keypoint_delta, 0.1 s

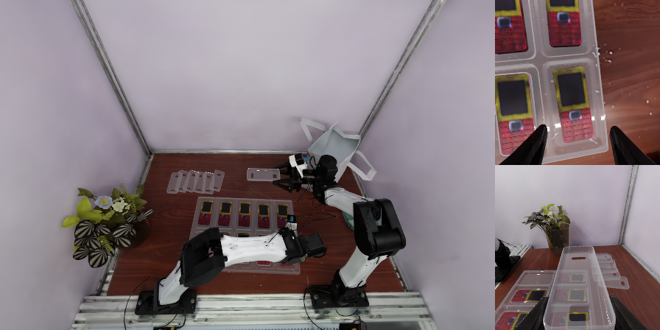R 127 643 496, -100 1 3, 3 3 100, 55. L 181 814 288, 17 89 42, 98 -11 -16, 62. Camera 903, 2 76 65, 100 -3 0

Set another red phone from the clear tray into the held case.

R500500500501501542499499459 L510511492479498524485493506
